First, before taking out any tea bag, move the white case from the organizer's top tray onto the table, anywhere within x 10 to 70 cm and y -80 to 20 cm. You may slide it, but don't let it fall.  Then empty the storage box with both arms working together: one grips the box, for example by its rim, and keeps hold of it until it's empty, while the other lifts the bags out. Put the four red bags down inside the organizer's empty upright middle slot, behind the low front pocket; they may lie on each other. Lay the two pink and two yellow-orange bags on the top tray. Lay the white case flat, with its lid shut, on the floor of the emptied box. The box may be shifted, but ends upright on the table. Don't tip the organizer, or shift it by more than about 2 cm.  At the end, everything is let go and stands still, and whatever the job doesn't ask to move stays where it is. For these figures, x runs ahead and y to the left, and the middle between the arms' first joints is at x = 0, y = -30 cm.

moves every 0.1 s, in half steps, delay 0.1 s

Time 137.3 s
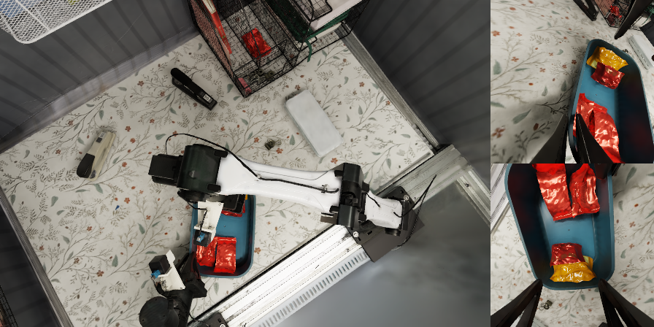C581 R486667252504597477403509521075 L464679218507566575593468519009

R494494501
R496494500
R496494500
R497494501
R497496501
hold
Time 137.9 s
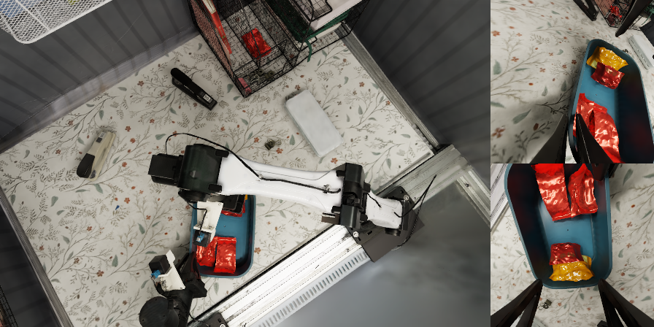C581 R485666252502597477403507521075 L464679218507566575593468519009

hold
hold
R501498484480490502500
R502496466461478506500
R498492442436466516500
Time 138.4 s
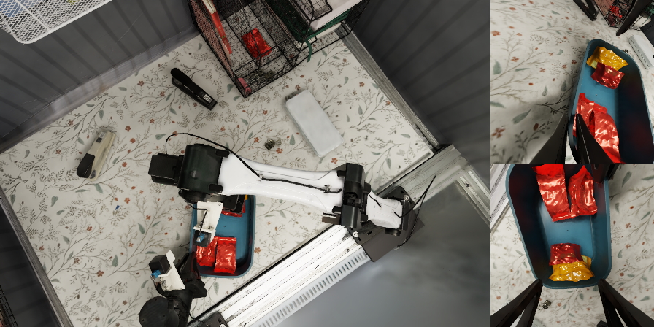C581 R485665251502596473402507518075 L464679218507566575593468519009

R495490433418458526500
R502502437416464525495
R510516443419472520495
R517526454435482509494
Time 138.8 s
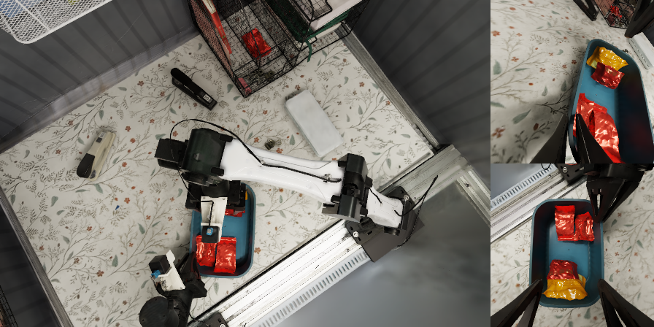C581 R486664245498581442400499502070 L464679218507566575593468519009

R515522465451490507500
R504516474466494505500
R500512481477496502500
R495504490483498504500
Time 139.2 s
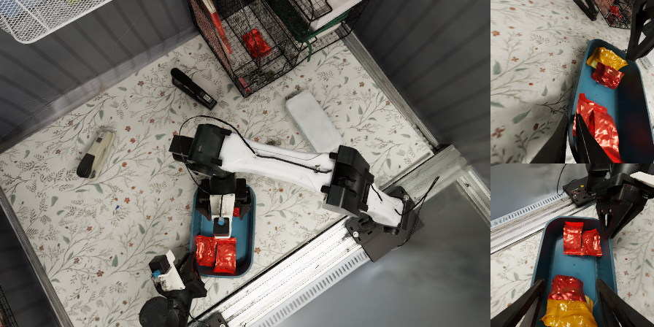C581 R488666241499570429400496498068 L464679218507566575593468519009

R495508492487500501500
R497508493489500498500
R499510494490500496500
R500512496493500496500
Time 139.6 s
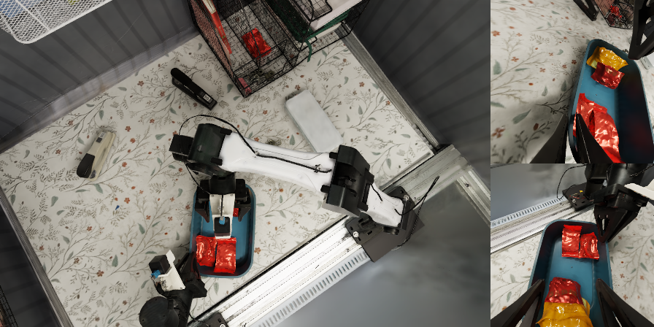C581 R488665240498568427400494497068 L464679218507566575593468519009

R502510497493500496500
R501506498
hold
hold
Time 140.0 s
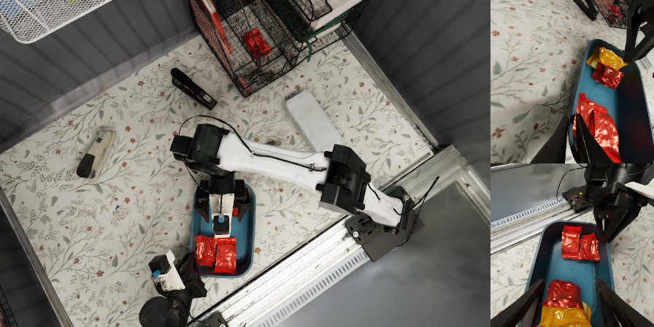C581 R488667240499566425400495497068 L464679218507566575593468519009

hold
hold
hold
hold
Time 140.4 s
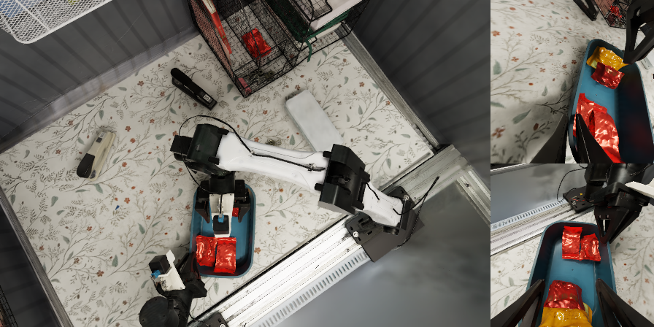C581 R488667240499566425400496497068 L464679218507566575593468519009

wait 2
R500516481502504497500
R499534464503508495500
R497546451502510497500
R488536443504510505500
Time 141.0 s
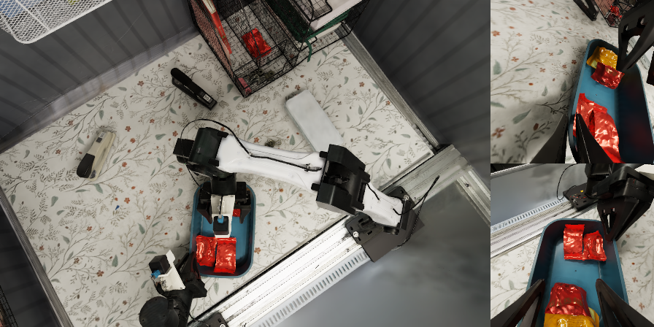C581 R490674237503565424400504500068 L464679218507566575593468519009

R477518446506508513500
R473510453505506515500
R474512455502504515500
R479516454502504515500
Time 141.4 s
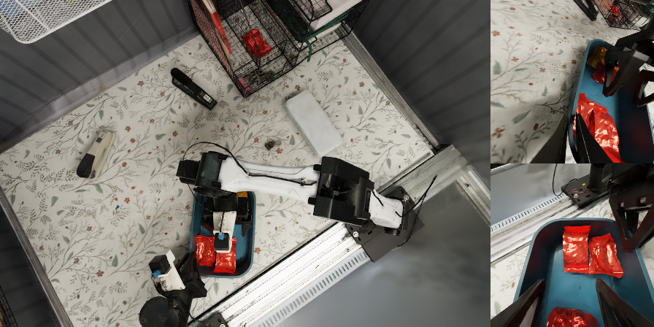C581 R489681229501567425400504502068 L464679218507566575593468519009

R483518452501504513500
R481514451500502514500
R480508452500502514500
R485510453500502514500
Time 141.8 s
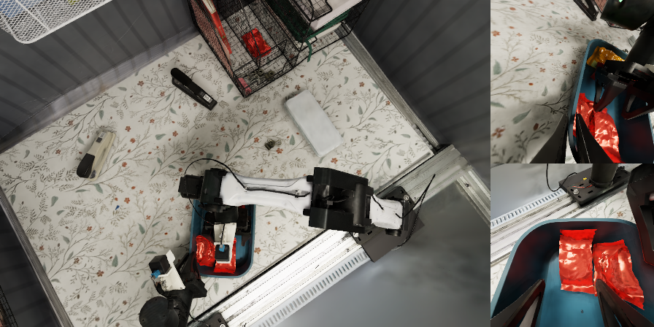C581 R490687222501567425400504501068 L464679218507566575593468519009

R487508457501502513500
R483506459500502514500
R486504463500500512500
R493508465499500509500
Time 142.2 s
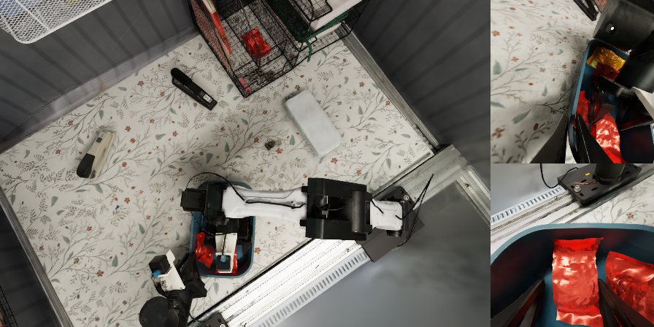C581 R490692216502567426400504501068 L464679218507566575593468519009

R495504473500500507500
R496500481500500507500
R496500488503500507500
R498500492503500507500
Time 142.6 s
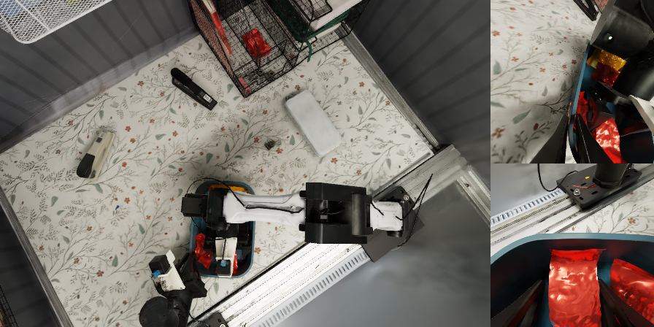C581 R490692214501565424400503501068 L464679218507566575593468519009

R498500492506500506495
R498500492506500506495
R499500494505500503490
R500498500505500503490
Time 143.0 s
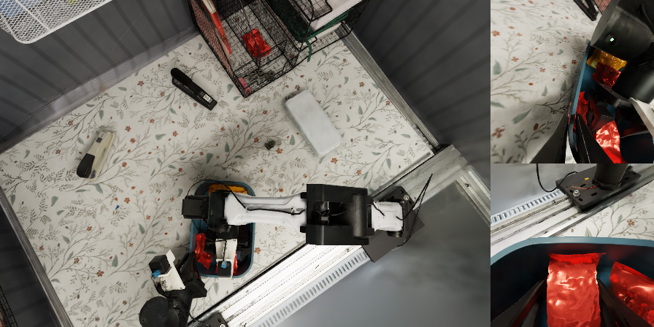C581 R490692212500566424400501501060 L464679218507566575593468519009

R500498504503500502490
R501498506503500499490
R501498506503500499490
R501498503500500500490
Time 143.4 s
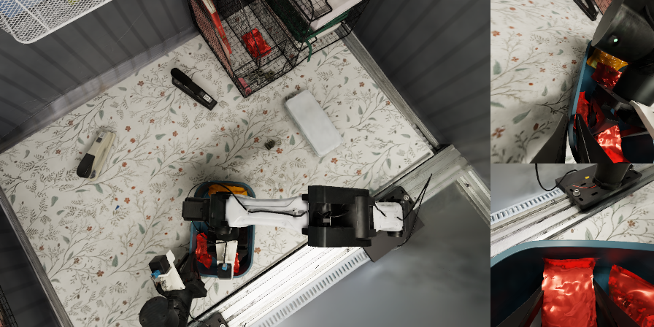C581 R489693212499567425400500501045 L464679218507566575593468519009

R501498503500500500490
R501498503500500500490
R501498503500500500490
R501498503500500500495
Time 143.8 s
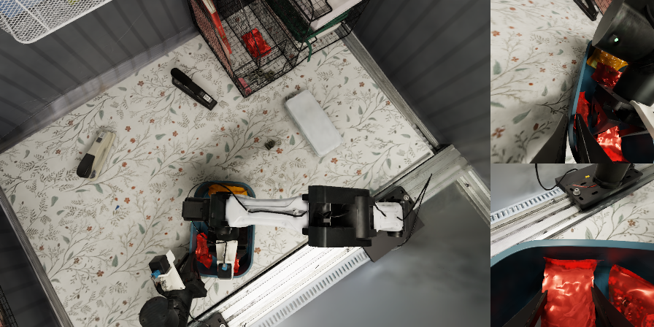C581 R489693213499567426400500501042 L464679218507566575593468519009

R501498503500500500495
R502498501500500500495
R500498500500500500505
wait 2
R503476502499500497500
R510454504499498494500
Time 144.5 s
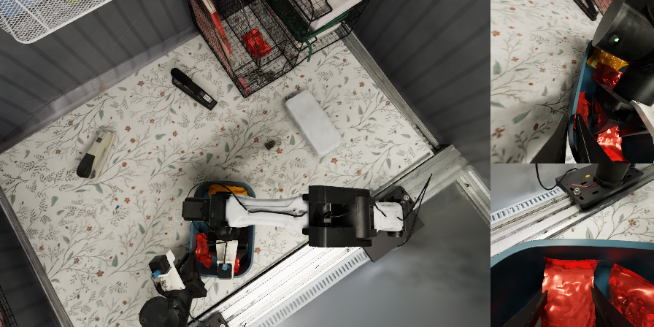C581 R490692213500567426400501501042 L464679218507566575593468519009

R510428506497498493500
R508408505496498495500
R501402506
R500404507497500501500
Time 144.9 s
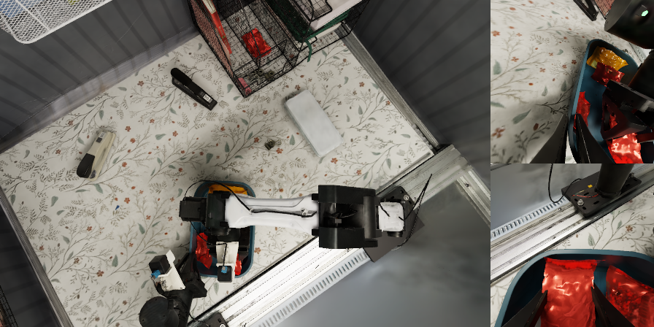C581 R492682213503567426400505500042 L464679218507566575593468519009

R490416508497500505500
R486424508497500508500
R485448505497500508500
R492470502497500505500
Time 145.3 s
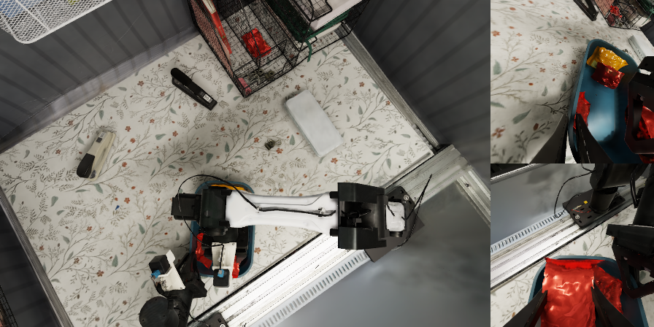C581 R489671215501568426400502500042 L464679218507566575593468519009

R496484500
R494488501
R493488500
R490490501499502506500
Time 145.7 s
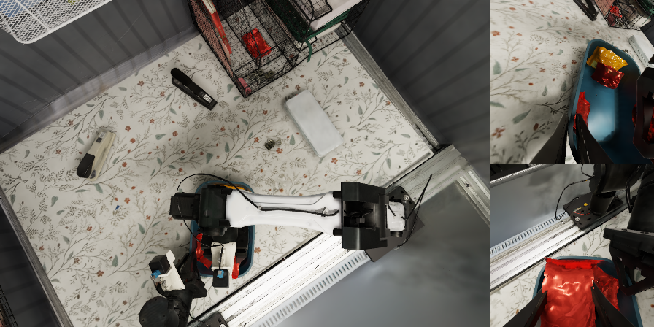C581 R490670215502567426400503500042 L464679218507566575593468519009

R491490499497502505500
R491490499
R491492499
R492492497
R495494497
R498496496
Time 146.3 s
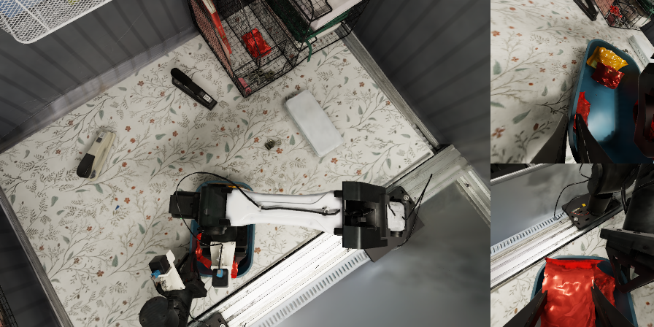C581 R489669215500567426400501500042 L464679218507566575593468519009

R499498497
hold
hold
hold
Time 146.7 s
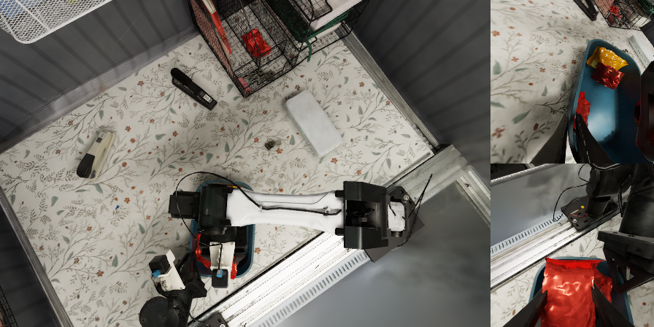C581 R489669215500567425400500500042 L464679218507566575593468519009

hold
R509494531516506501500
R516486562528514504500
R530478622551528508500
R539476668569538510500
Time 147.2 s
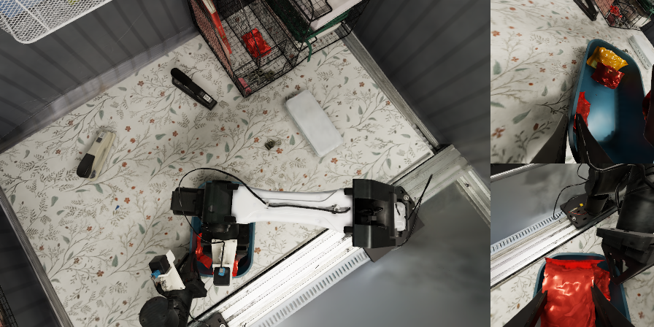C581 R491665221493572431400497506042 L464679218507566575593468519009

R550476699578548511500
R557480708579554509500
R567488709579558502500
R572492710577562498500
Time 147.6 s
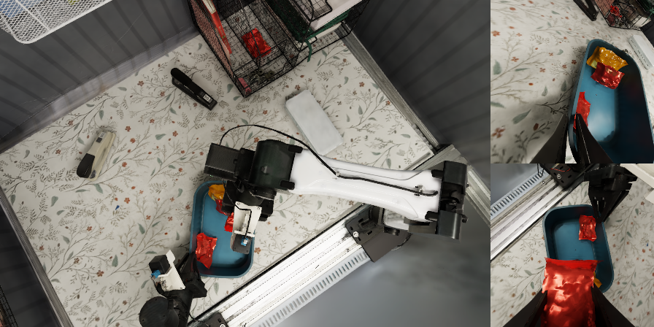C581 R500656251472589464406483529042 L464679218507566575593468519009

R564492719579568495500
R557490729577572494500
R558482732582578497500
R563476731585584499500
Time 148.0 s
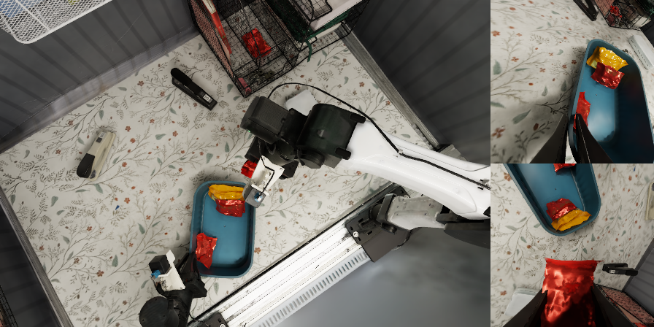C581 R510653282466594507421468552042 L464679218507566575593468519009

R579474717584586501500
R584468708584586505500
R587486693571580500500
R583502680556574493500
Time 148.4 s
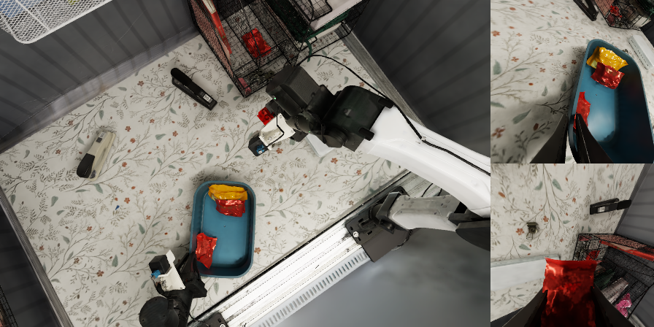C581 R524651311478584549444448564042 L464679218507566575593468519009

R549502670540558492500
R519510665527546491500
R487508657520530494500
R473502646521520497500
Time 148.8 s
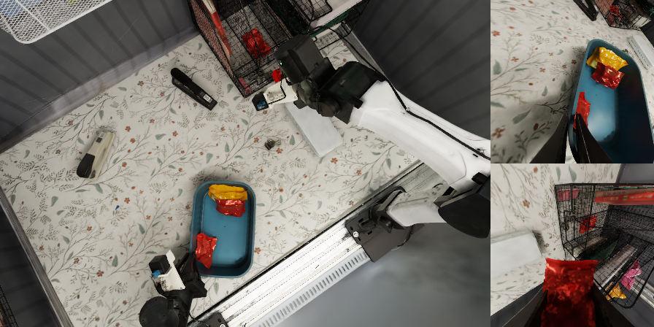C581 R529653334495578562458442570042 L464679218507566575593468519009

R468514631517512496500
R467528621513506494500
R463540616509502494500
R462548610506500494500
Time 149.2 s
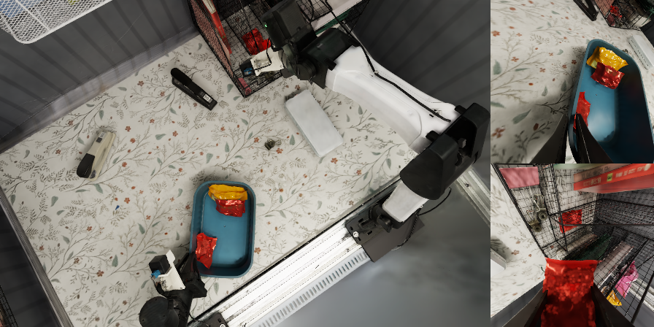C581 R524656352497576565462439569042 L464679218507566575593468519009

R461544600507500497500
R465542589508500498500
R480532558507500497500
R491524537506500494500
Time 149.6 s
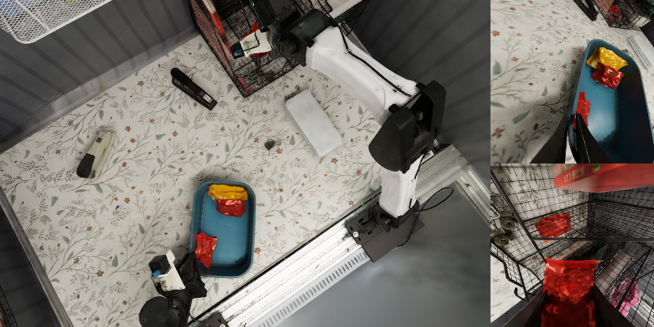C581 R518661364495575566462438568042 L464679218507566575593468519009

R498516522506502494500
R496512521506502494500
R499516521506502494500
R499518521506502494500
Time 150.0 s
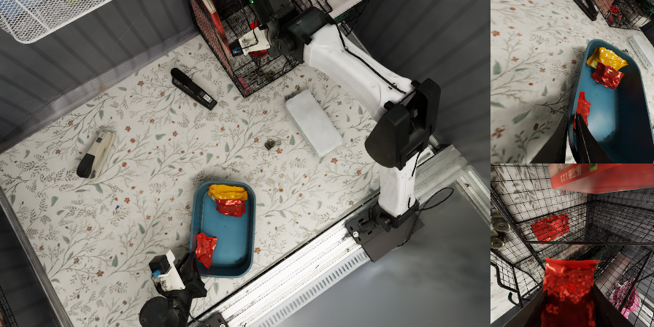C581 R517660365495574566462437568042 L464679218507566575593468519009

R500520514503502495500
R501514513503504495500
R502500508
R500492507
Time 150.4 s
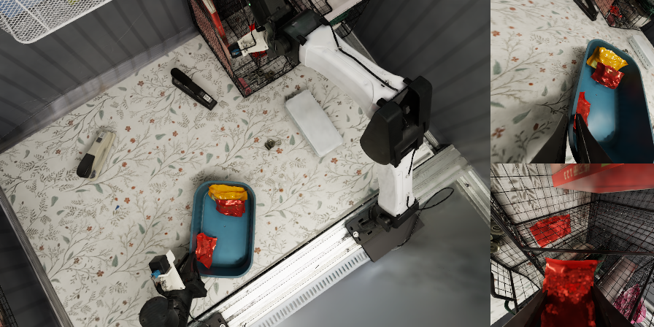C581 R517664366497575566460438568042 L464679218507566575593468519009

R501490503
R500494500
hold
hold
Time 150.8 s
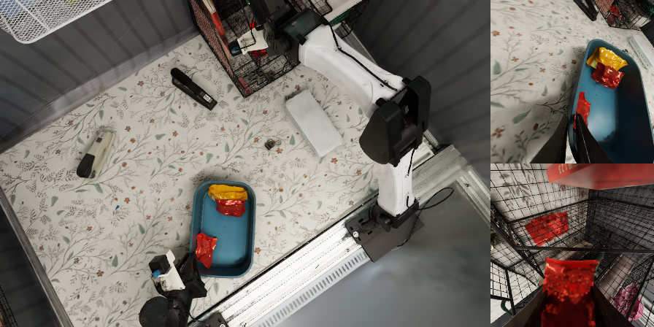C581 R517663367498573568461437567042 L464679218507566575593468519009

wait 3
R502498504
R506500509
R505500510
R507504516
R507508519
R506514518
R500524514
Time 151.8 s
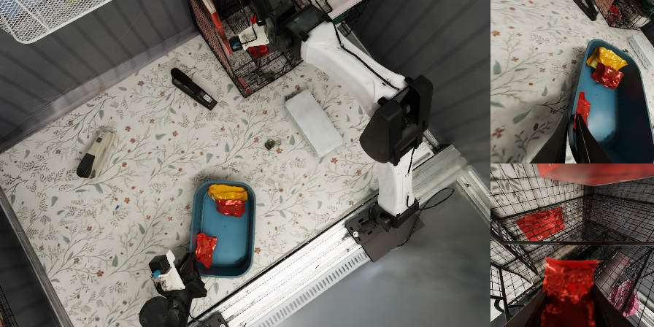C581 R519661370498572569462435566042 L464679218507566575593468519009

R496528514496496500500
R492528514
R492528514
R492526514
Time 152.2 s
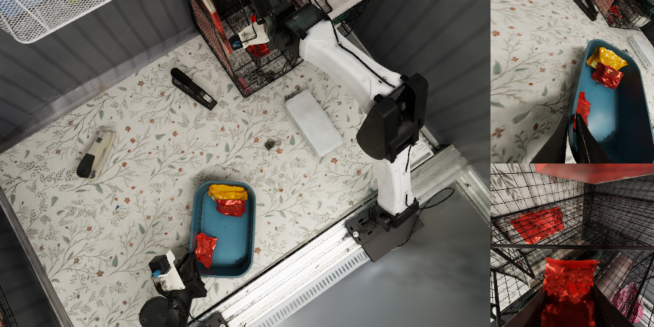C581 R518663372498572569462436566042 L464679218507566575593468519009

R492526514
R494528513
R493528515
R494530513
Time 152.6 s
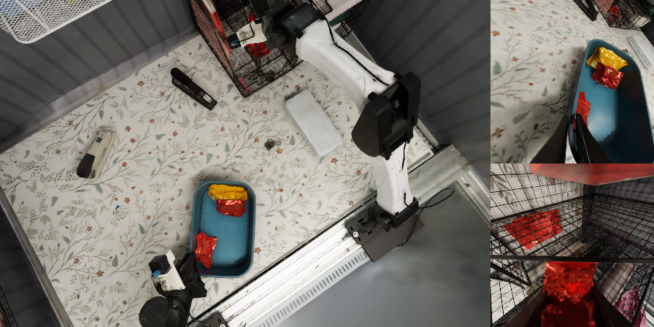C581 R517665373498572569461436566042 L464679218507566575593468519009

R493530515
R494530513
R494530513
R494528513
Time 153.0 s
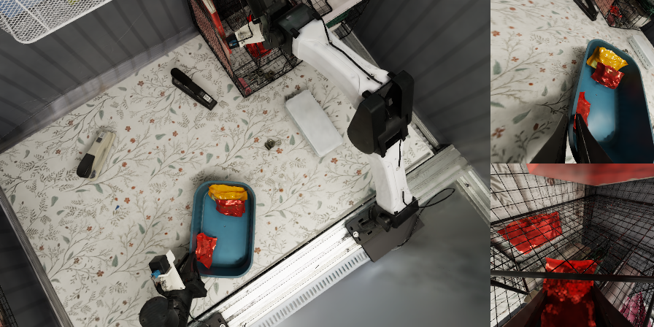C581 R516667375498573569461436566042 L464679218507566575593468519009

R494528513
R494530513
R494532510
R494532510
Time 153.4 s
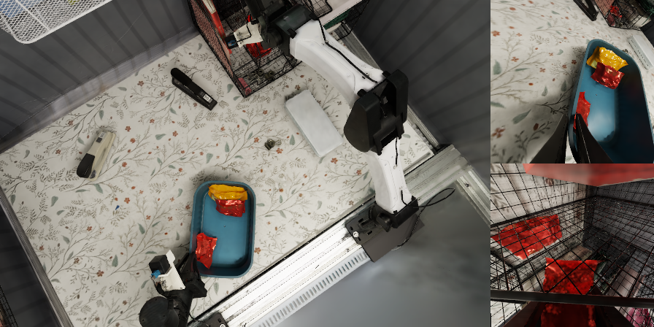C581 R515670376498573569461436566042 L464679218507566575593468519009

R495530511
R493530512499498502500
R494530510
R496530510
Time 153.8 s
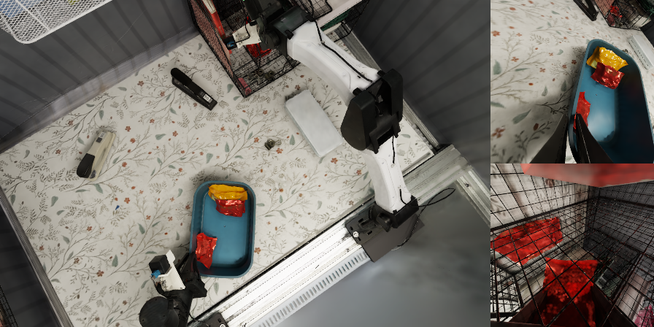C581 R514672377498572569462436566042 L464679218507566575593468519009

R499532506
R501538503
R503542499494498499500
R504546498493498496500
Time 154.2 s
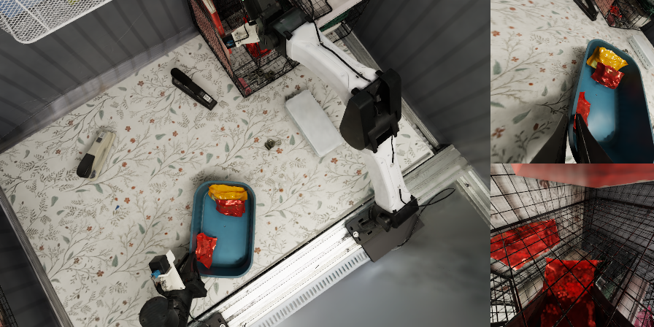C581 R513673378497571570462434565042 L464679218507566575593468519009

R505544496493498496500
R507540497493498496500
R505538496492498497500
R505536496492498497500
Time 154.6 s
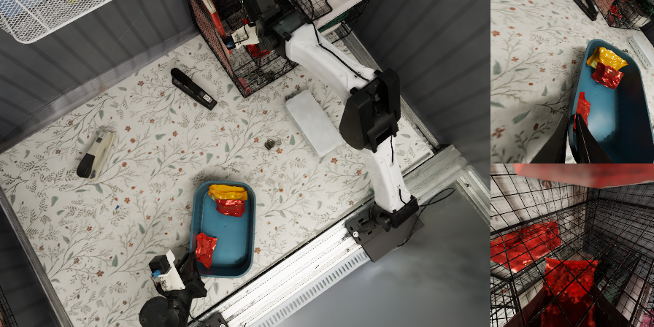C581 R513674378497571570462434565042 L464679218507566575593468519009

R505534496492498497500
R505532496492498497500
R504522498
R502512497
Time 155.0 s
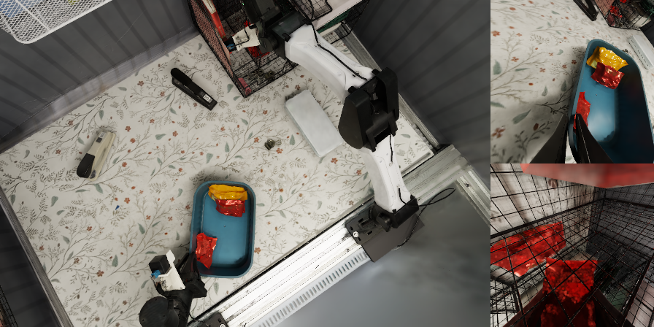C581 R514678378497573568461436567042 L464679218507566575593468519009

R499502497
hold
hold
R501496498
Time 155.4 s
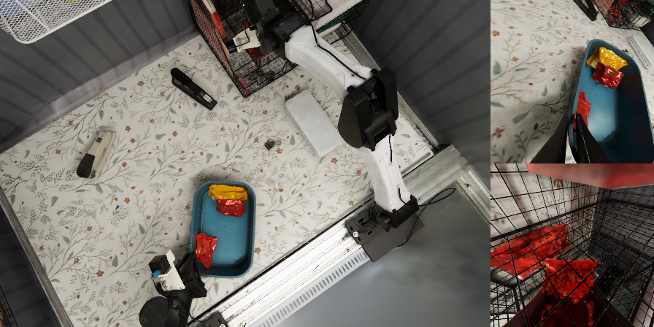C581 R514679378497574567461437567042 L464679218507566575593468519009

hold
R501496498
hold
R500496500
R500496500
R500496500
R500496500
R500496500
R499494502
R499496502
R500496500
R499494502
R499496502
R501496503502500501514
R504496505502500501507
R505496503502500501509
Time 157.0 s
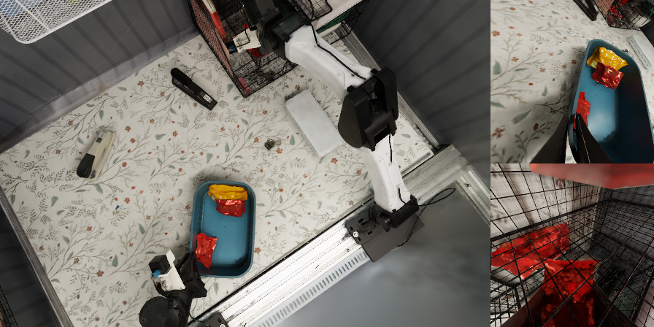C581 R514679378497574567460438567052 L464679218507566575593468519009

R505496503
R502496504
R501492503
R500490504
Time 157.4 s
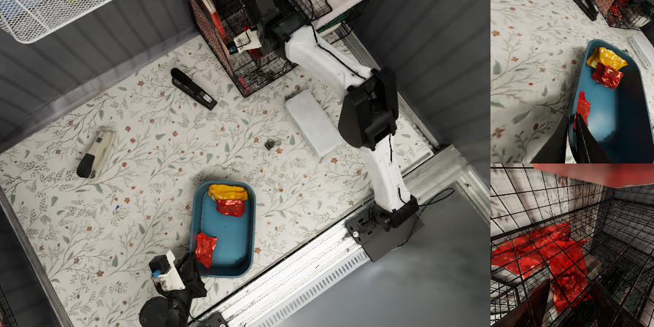C581 R515679378498574567460438568054 L464679218507566575593468519009

R500492504
R501490503
R499492502
R506482494
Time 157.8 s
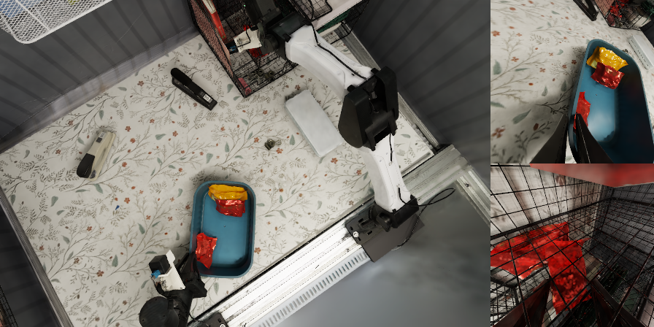C581 R515679378497574567461438567054 L464679218507566575593468519009

R513468487
R519458477
R520448475502500501500
R524440470
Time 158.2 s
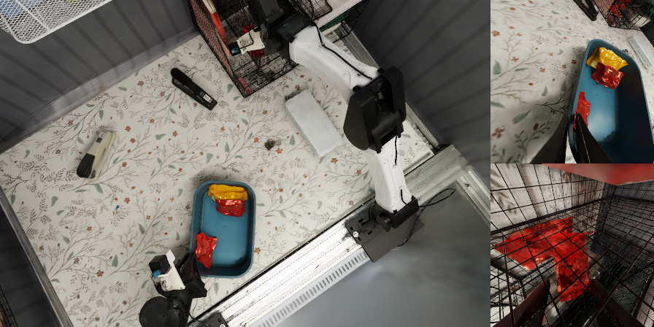C581 R518676375498575567460438568054 L464679218507566575593468519009

R527436465
R536432450499502497500
R542428441
R546418423498504499500
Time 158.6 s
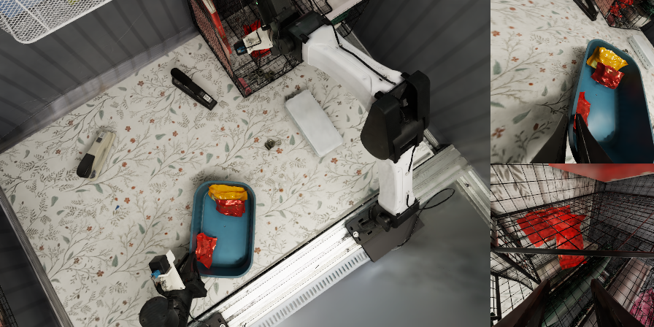C581 R522665369497574568461437567054 L464679218507566575593468519009

R550410409498504503500
R553438373489508507500
R557468345481510512500
R526504316468512518500
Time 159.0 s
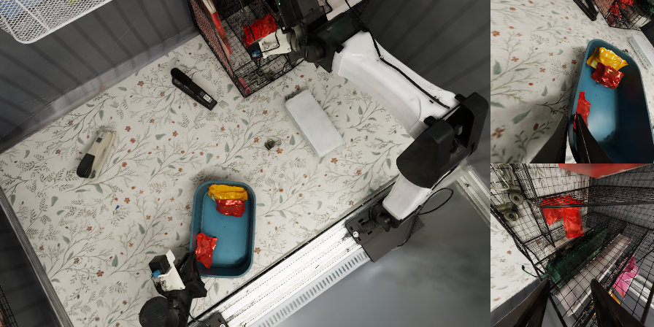C581 R533651352496574567465436569054 L464679218507566575593468519009

R491522303460510522500
R451524307455512526505
R437528307450516528505
R429528312448522526500
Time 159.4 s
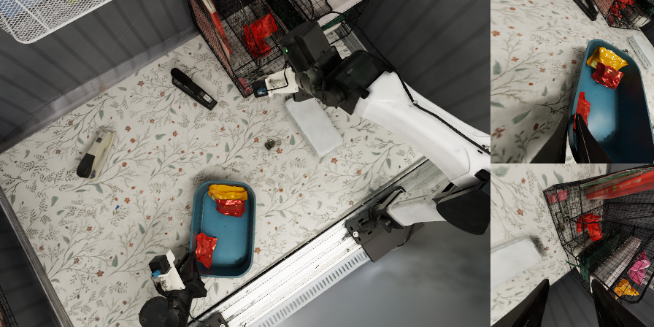C581 R527651323487583554474444579059 L464679218507566575593468519009

R430530314446526523500
R429526316443530519500
R425520321444532517500
R419516324447534514505
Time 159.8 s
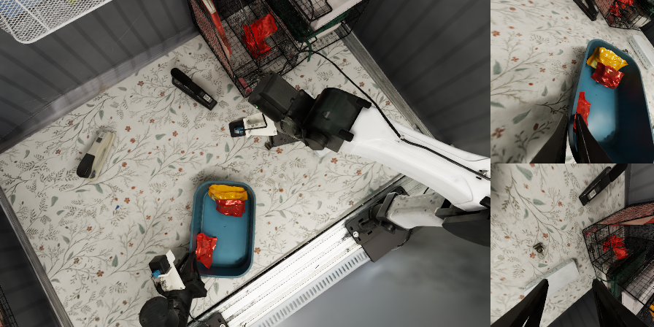C581 R513653294478591535485462591059 L464679218507566575593468519009

R416526325447536509505
R425538321447534505505
R434538319450532501500
R455554330456528491500
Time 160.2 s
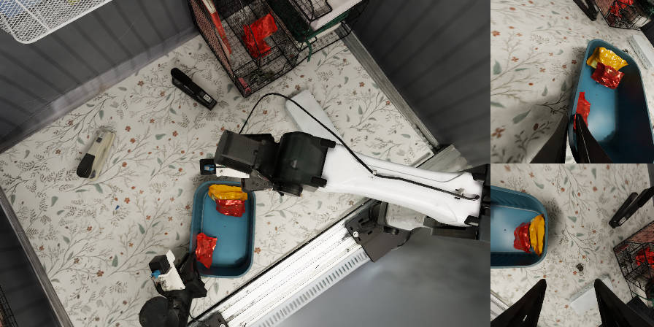C581 R498655266474595516497483598065 L464679218507566575593468519009

R469570342463522484500
R489576378473516479500
R501570408481512478500
R506550452489510484500
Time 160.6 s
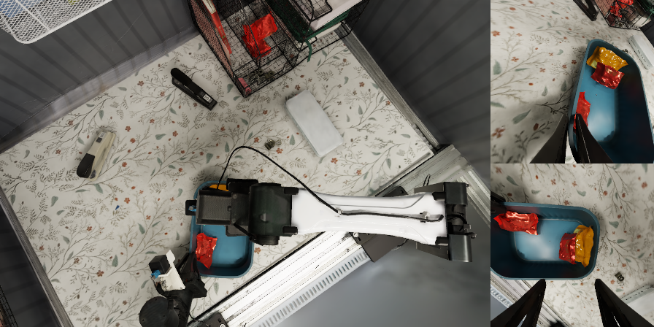C581 R494663245479598503502497600065 L464679218507566575593468519009

R508536476494508487500
R507528488496506488500
R506524490497504489500
R506524490497502489500
